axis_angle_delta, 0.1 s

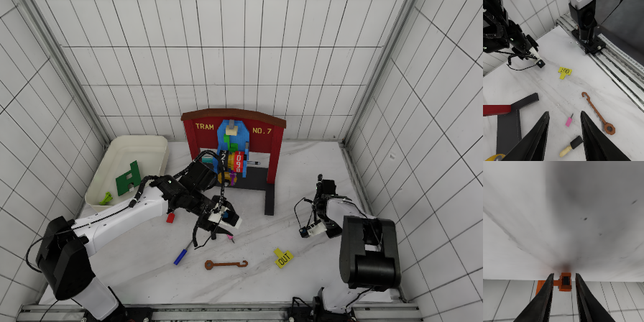R 286 -405 21, 13 -43 -89, 97 24 3, 29. L 219 -39 180, -17 -72 -67, -85 45 -27, 45. Camera -120 -62 880, 64 0 -76, 0 -100 0

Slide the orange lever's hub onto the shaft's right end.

right position: 0.0 0.0 0.0; rotation: 0.78 0.23 0.58 0.1; gripper: 2.4
left rotation: -0.65 -0.75 0.09 0.1; gripper: 4.5
